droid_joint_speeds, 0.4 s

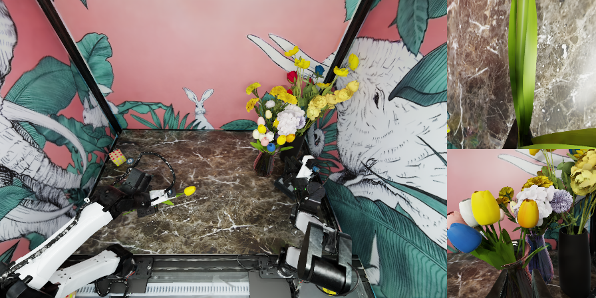R joints -20 72 16 65 -31 18, 352 -339 243, 97 19 13, 22 -95 -23, 25. L joints -26 58 49 -56 -1 47, 207 199 153, 38 -19 -91, -90 -29 -32, 4. Camera -118 -53 882, 63 -2 -77, 0 -100 2

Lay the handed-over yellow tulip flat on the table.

[0.00, 0.00, 0.01, 0.00, 0.01, 0.00, 0.75, -0.02, 0.15, -0.27, 0.14, -0.17, 0.11, 1.00]
